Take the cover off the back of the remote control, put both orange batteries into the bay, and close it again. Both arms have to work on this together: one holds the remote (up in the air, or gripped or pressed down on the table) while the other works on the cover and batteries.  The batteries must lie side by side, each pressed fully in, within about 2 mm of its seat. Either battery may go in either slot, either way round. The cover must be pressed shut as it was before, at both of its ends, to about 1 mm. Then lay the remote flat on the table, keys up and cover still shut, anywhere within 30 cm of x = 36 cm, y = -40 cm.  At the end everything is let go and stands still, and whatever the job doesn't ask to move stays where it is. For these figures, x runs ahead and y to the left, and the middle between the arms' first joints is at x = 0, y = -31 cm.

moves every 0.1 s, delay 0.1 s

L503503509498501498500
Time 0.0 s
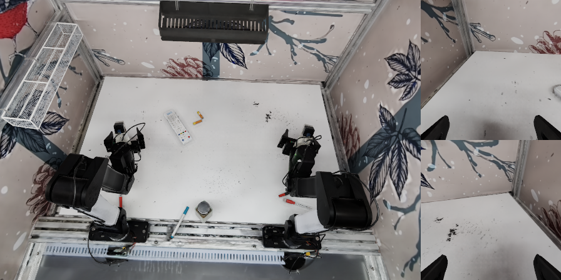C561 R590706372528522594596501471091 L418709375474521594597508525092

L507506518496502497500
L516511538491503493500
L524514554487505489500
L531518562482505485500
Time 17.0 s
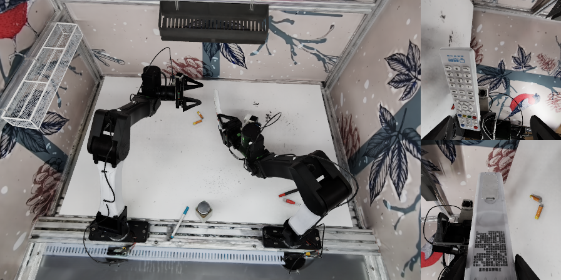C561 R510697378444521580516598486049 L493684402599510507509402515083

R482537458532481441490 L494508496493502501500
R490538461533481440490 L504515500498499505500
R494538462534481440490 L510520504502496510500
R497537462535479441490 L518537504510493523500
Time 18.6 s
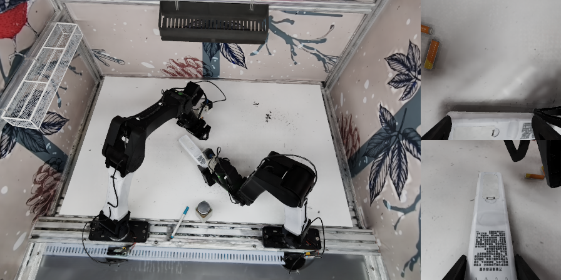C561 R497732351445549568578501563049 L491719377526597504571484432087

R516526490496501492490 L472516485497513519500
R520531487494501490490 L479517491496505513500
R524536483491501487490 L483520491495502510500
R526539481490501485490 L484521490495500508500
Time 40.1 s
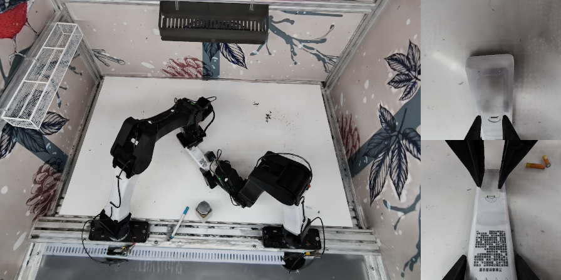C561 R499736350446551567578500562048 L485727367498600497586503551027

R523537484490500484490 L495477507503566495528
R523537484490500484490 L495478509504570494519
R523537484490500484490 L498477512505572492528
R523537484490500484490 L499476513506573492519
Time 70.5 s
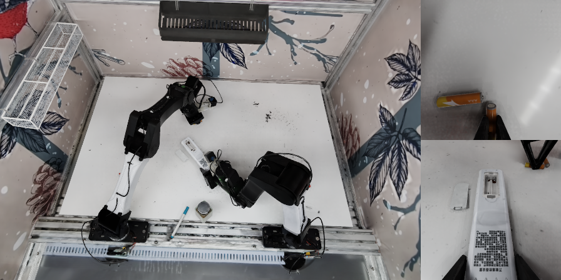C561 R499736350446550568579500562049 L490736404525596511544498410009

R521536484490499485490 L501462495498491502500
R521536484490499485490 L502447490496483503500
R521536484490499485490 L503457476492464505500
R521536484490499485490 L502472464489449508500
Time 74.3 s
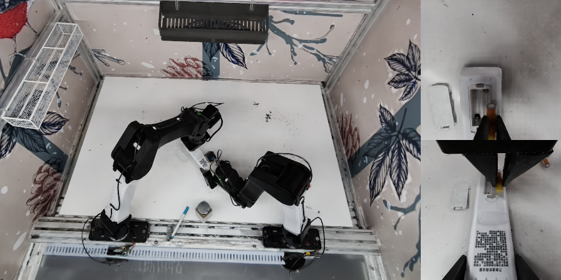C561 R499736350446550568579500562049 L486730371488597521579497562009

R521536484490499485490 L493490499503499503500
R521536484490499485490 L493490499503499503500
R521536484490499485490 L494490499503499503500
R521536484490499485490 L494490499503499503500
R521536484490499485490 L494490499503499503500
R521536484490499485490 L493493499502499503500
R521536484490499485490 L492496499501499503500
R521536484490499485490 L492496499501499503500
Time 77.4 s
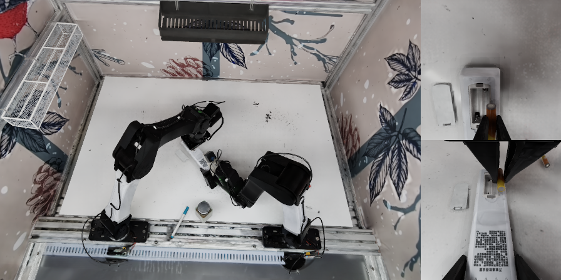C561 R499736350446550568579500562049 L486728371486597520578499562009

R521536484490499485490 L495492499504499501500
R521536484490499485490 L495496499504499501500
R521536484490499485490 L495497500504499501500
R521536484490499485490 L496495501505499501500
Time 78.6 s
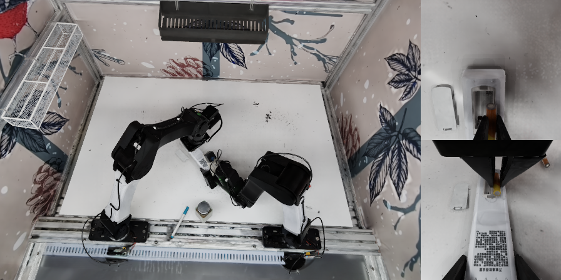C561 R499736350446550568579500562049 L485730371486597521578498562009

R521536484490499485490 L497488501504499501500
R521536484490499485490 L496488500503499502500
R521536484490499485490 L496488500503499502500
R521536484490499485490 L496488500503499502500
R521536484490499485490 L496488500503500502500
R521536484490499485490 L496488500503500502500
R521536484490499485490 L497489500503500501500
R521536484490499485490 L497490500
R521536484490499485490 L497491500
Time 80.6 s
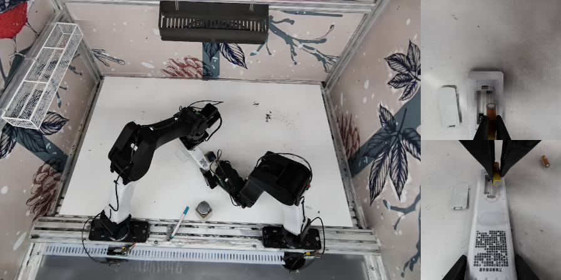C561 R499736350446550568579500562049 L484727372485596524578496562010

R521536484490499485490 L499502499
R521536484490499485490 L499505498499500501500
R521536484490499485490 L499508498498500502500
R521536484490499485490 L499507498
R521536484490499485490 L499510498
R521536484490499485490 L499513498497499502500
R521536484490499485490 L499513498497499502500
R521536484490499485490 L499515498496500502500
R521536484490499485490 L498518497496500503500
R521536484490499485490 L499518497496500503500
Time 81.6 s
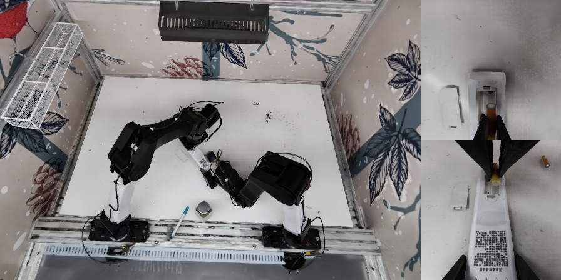C561 R499736350446550568579500562049 L484727371485596524578497563010

R521536484490499485490 L498521496495500503500
R521536484490499485490 L497524496494500504500
R521536484490499485490 L498524496495500504500
R521536484490499485490 L498525495494500504500
R521536484490499485490 L498524495494500504500
R521536484490499485490 L497522496495500504500
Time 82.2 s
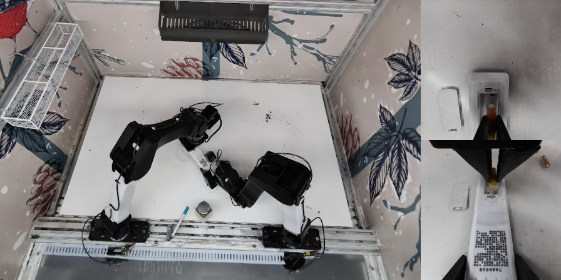C561 R499736350446550568579500562049 L483729371483596522578499563010

R521536484490499485490 L497523495495500504500
R521536484490499485490 L497523496495500504500
R521536484490499485490 L497522496495500504500
R521536484490499485490 L497525495494500504500
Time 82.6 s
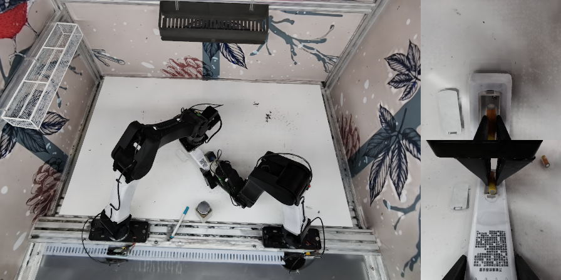C561 R499736350446550568579500562049 L483731371482596521578501563010

R521536484490499485490 L497525495494500504500
R521536484490499485490 L497523495495500504500
R521536484490499485490 L500500500500500500500
R521536484490499485490
R521536484490499485490
R521536484490499485490
R521536484490499485490 L500493500
R521536484490499485490 L500484500
R521536484490499485490 L501475501501500499500
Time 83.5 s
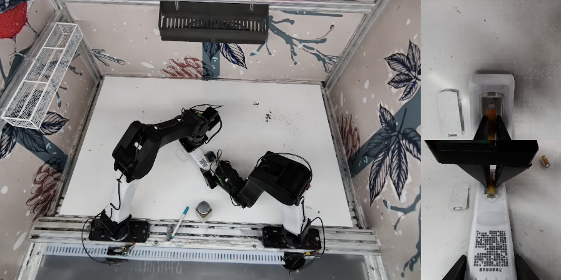C561 R499736350446550568579500562049 L483731370481596520578502563010

R521536484490499485490 L504468503502500498500
R521536484490499485490 L505477505503500497500
R521536484490499485490 L505490504503500497500
R521536484490499485490 L504503503
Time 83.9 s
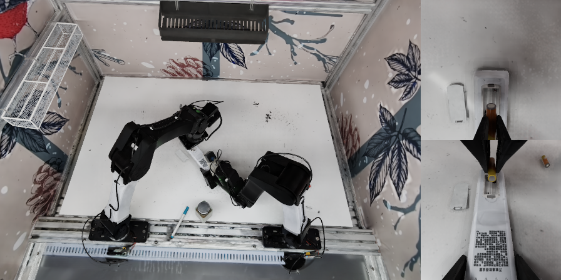C561 R499736350446550568579500562049 L483725371483596522578500563010

R521536484490499485490 L504509503
R521536484490499485490 L504510503501500498500
R521536484490499485490 L503511502
R521536484490499485490 L503510502
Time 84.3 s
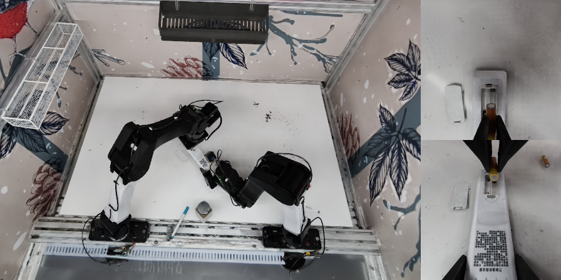C561 R499736350446550568579500562049 L483725371483596523578498563010

R521536484490499485490 L504506502
R521536484490499485490 L504504503
R521536484490499485490 L503505502
R521536484490499485490 L503505502
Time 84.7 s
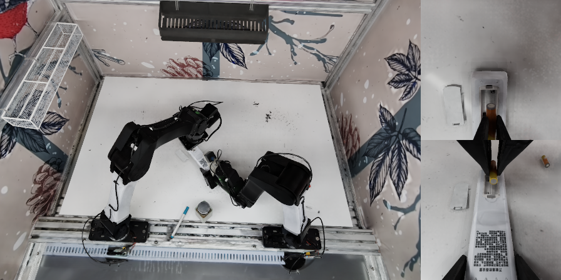C561 R499736350446550568579500562049 L483726371484596523578498563010

R521536484490499485490 L503505501
R521536484490499485490 L503505501
R521536484490499485490 L503505501
R521536484490499485490 L503505501
R521536484490499485490 L503505501
R521536484490499485490 L503505501
R521536484490499485490 L503505501
R521536484490499485490 L502505501
R521536484490499485490 L502504500
R521536484490499485490 L501505499
R521536484490499485490 L501505499
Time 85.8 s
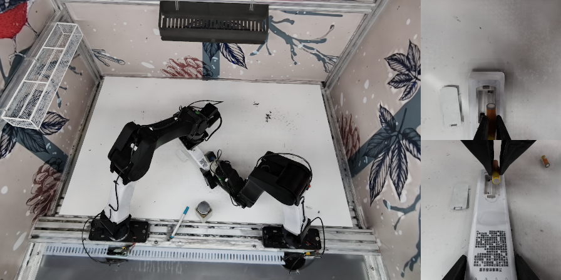C561 R499736350446550568579500562049 L484726372485596524578497563010

R521536484490499485490 L501505499
R521536484490499485490 L501505499
R521536484490499485490 L501504499
R521536484490499485490 L501505499
R521536484490499485490 L501504499
R521536484490499485490 L501505499
R521536484490499485490 L501505499
R521536484490499485490 L501504499
R521536484490499485490 L501505499
R521536484490499485490 L501508499
R521536484490499485490 L501510499498500501500
R521536484490499485490 L501513498497500502500
R521536484490499485490 L500516497496500502500
R521536484490499485490 L500516497496500502500
R521536484490499485490 L500517497496500502500
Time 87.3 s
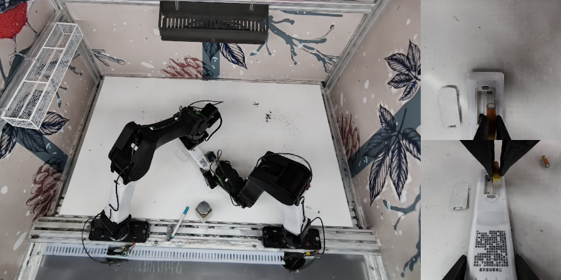C561 R499736350446550568579500562049 L484726372485596524578497563010

R521536484490499485490 L499517497496500503500
R521536484490499485490 L500516497496500502500
R521536484490499485490 L500517497496500502500
R521536484490499485490 L499517497496500502500
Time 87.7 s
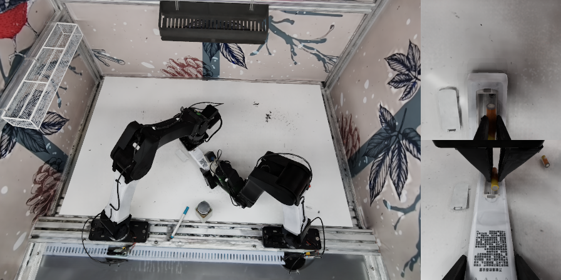C561 R499736350446550568579500562049 L484729371483596523578499563010

R521536484490499485490 L500515497496500502500
R521536484490499485490 L499517496496500503500
R521536484490499485490 L499518496496500503500
R521536484490499485490 L499516496496500502500
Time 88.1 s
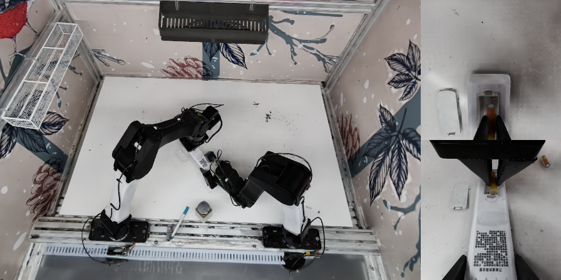C561 R499736350446550568579500562049 L483731371482596521578501563010

R521536484490499485490 L499516496496500502500
R521536484490499485490 L499518496496500503500
R521536484490499485490 L499518496496500503500
R521536484490499485490 L500500500500500500500
R521536484490499485490
R521536484490499485490
R521536484490499485490
R521536484490499485490 L503500502501500499490
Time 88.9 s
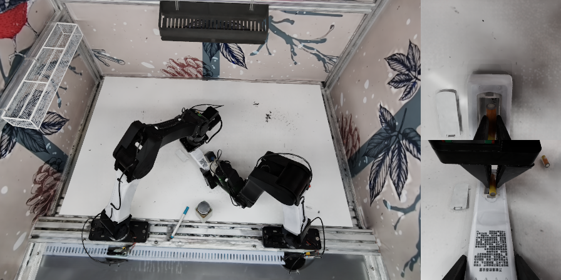C561 R499736350446550568579500562049 L483732371481596521578501563010

R521536484490499485490 L505500504
R521536484490499485490 L505500504
R521536484490499485490 L505500504
R521536484490499485490 L503500503501500499514
R521536484490499485490 L501501501500500500509
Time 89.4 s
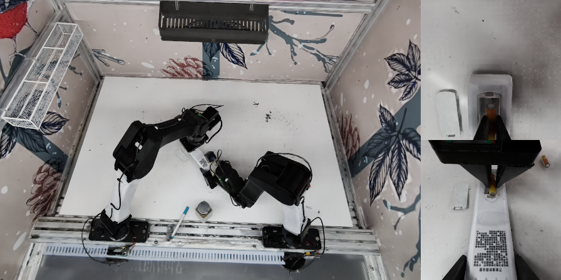C561 R499736350446550568579500562049 L483732371481596521578501563010

R521536484490499485490 L501491501500500500507
R521536484490499485490 L502482501
R521536484490499485490 L504470501495514500500
R521536484490499485490 L504461498490528501500
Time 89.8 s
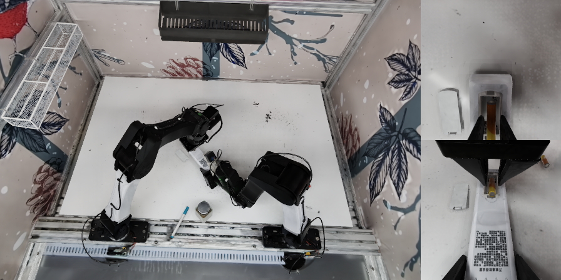C561 R499736350447550568579500562049 L483730371481596521578502562017

R521536484490499485490 L503468493485545502500
R521536484490499485490 L502479488481558502500
R521536484490499485490 L500487486481565501506
R521536484490499485490 L501489488482570498506
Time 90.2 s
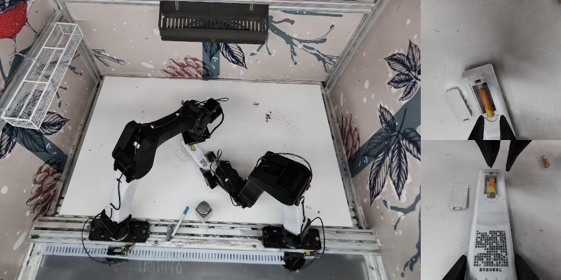C561 R499736350447550568579500562049 L486723371486598516596509527018

R521536484490499485490 L505488490485572495507
R521536484490499485490 L507485492487574492500
R521536484490499485490 L508487494490570489500
R521536484490499485490 L508490495493565488500
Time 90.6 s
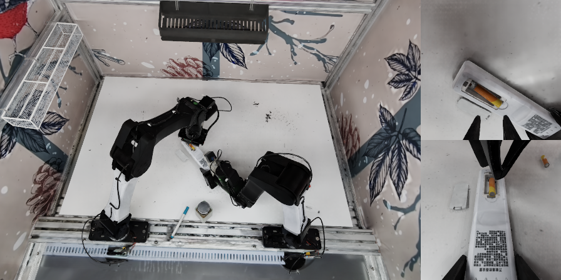C561 R499736350447550568579500562049 L485723368494600505592507461024

R521536484490499485490 L507495496496547489500
R521536484490499485490 L506499497498530492500
R521536484490499485490 L505503497499516494500
R521536484490499485490 L504505499500509495500
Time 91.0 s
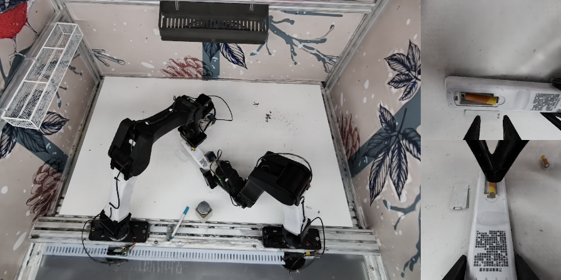C561 R499736350447550568579500562049 L486724367501600499567499426024

R521536484490499485490 L504505499500505495500
R521536484490499485490 L504503500500503496500
R521536484490499485490 L503500500500502496500
R521536484490499485490 L503498500500502496500
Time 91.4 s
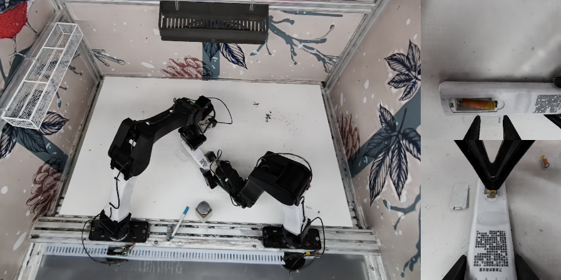C561 R499736350447550568579500562049 L486726367502600499564498423024

R521536484490499485490 L502498499500501497500
R521536484490499485490 L502498499500501497500
R521536484490499485490 L502498499499501497500
R521536484490499485490 L502497499499501497500
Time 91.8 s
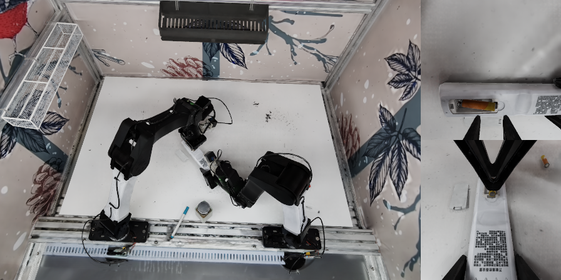C561 R499736350447550568579500562049 L486726367502600499563498422024

R521536484490499485490 L502497499499501497500
R521536484490499485490 L502497499500501497500
R521536484490499485490 L503497500500501496500
R521536484490499485490 L503497500500501497500
R521536484490499485490 L502497499499501497500
R521536484490499485490 L502497499499501497500
R521536484490499485490 L502497499499501497500
R521536484490499485490 L502497499500501497500
R521536484490499485490 L503497500500501497500
R521536484490499485490 L502497500500501497500
R521536484490499485490 L502497499499501497500
R521536484490499485490 L502497499499501497500
R521536484490499485490 L502497499499501497500
R521536484490499485490 L503497500500501497500
R521536484490499485490 L503497500500501496500
R521536484490499485490 L502497500500501497500
R521536484490499485490 L501497499
R521536484490499485490 L501497499
R521536484490499485490 L501497499
R521536484490499485490 L500497500
R521536484490499485490 L500497501
R521536484490499485490 L499497503
R521536484490499485490 L498497505
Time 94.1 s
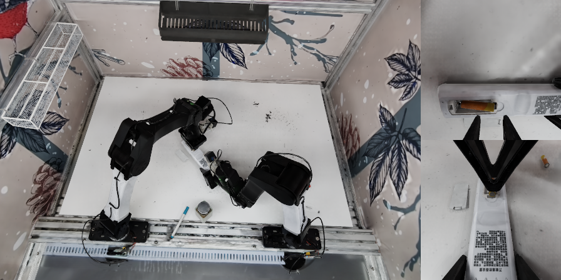C561 R499736350447550568579500562049 L487726367503600499563498422024

R521536484490499485490 L499497506500501498500
R521536484490499485490 L500497506500502497500
R521536484490499485490 L502497505500502497500
R521536484490499485490 L503497505500501497500
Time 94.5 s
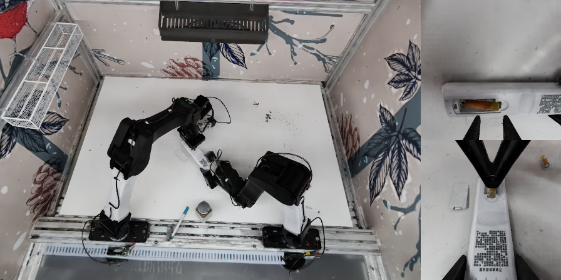C561 R499736350447550568579500562049 L485726368503600499562498422024

R521536484490499485490 L504497504
R521536484490499485490 L504497504
R521536484490499485490 L503497504
R521536484490499485490 L503498504
R521536484490499485490 L503497504
R521536484490499485490 L503497504
R521536484490499485490 L504497504
R521536484490499485490 L503497504
R521536484490499485490 L503498503
R521536484490499485490 L503498503
R521536484490499485490 L503498503
R521536484490499485490 L503498503
R521536484490499485490 L503498503
R521536484490499485490 L503498503
R521536484490499485490 L503498503
R521536484490499485490 L502500502
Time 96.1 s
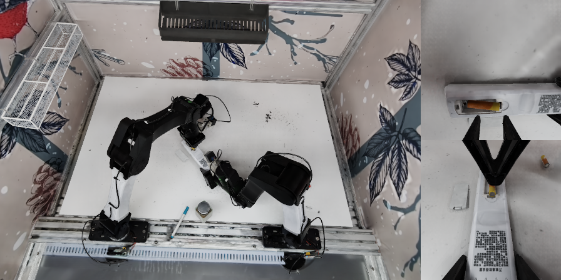C561 R499736350447550568579500562049 L486725368505600500562497422024

R521536484490499485490
R521536484490499485490 L500502499
R521536484490499485490 L500502499
R521536484490499485490 L500502499
R521536484490499485490 L500502499
R521536484490499485490 L499503499
R521536484490499485490 L499502499
R521536484490499485490 L499505498499501501500
R521536484490499485490 L498508497498501502500
R521536484490499485490 L498508497
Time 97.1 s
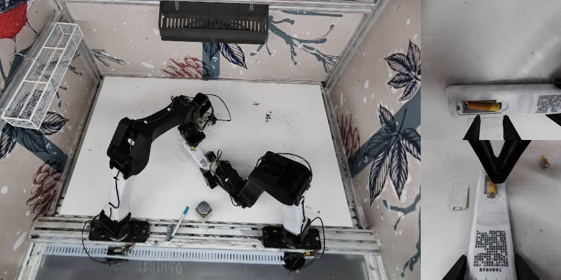C561 R499736350447550568579500562049 L486725369506600500562496421024

R521536484490499485490 L498511497497500502500
R521536484490499485490 L498514496497500503500
R521536484490499485490 L498513496497500502500
R521536484490499485490 L497513496497500502500
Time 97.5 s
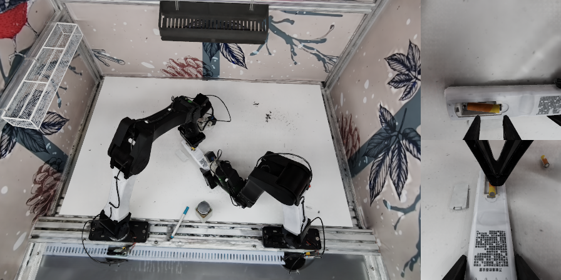C561 R499736350447550568579500562049 L486726369505600499561496421024

R521536484490499485490 L497514496497500502500
R521536484490499485490 L497513496497500502500
R521536484490499485490 L497516495496500503500
R521536484490499485490 L497517495496500503500
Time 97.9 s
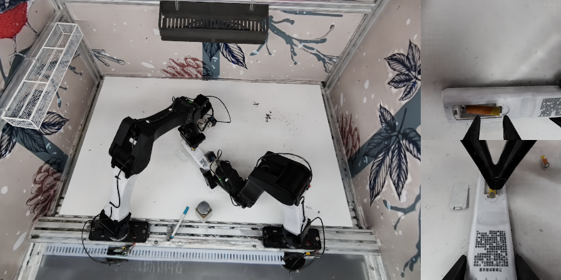C561 R499736350447550568579500562049 L486727368504600498561495421024

R521536484490499485490 L497515496496500503500
R521536484490499485490 L497514496497500503500
R521536484490499485490 L497514496497500502500
R521536484490499485490 L497511496497500502500
